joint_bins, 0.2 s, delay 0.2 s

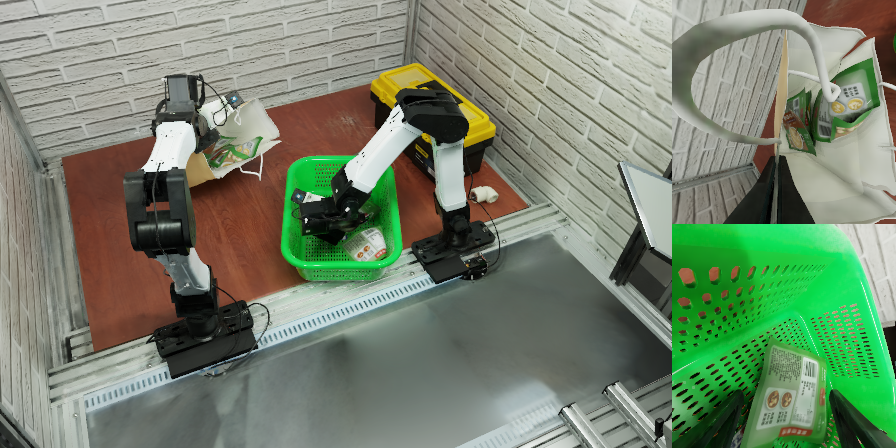R joints 78 101 47 -34 51 30, 187 -69 47, 76 -14 -63, 42 -64 65, 85. L joints -18 72 62 -25 1 60, 366 176 257, 77 -28 -58, -64 -31 -70, 2. Camera -738 326 1025, 64 -28 -71, -40 -92 0

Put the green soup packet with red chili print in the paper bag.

128 128 127 129 128 128 249 128 128 128 128 128 128 0
